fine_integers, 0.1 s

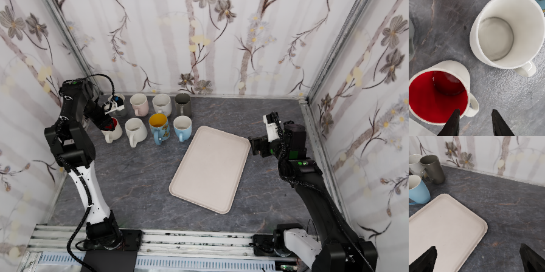R 339 -231 226, 80 30 -52, 35 -94 -1, 93. L 442 407 120, 9 -19 -98, -70 -71 7, 36. Camera -142 -36 921, 56 2 -83, 4 -100 0
33935,-23122,22619,-25470,-4572,-14358,9274,44155,40744,11955,27771,-11187,2359,3560

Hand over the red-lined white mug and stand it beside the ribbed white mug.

33924,-23124,22600,-25473,-4572,-14352,9356,43682,41117,17569,27869,-11547,2689,3580
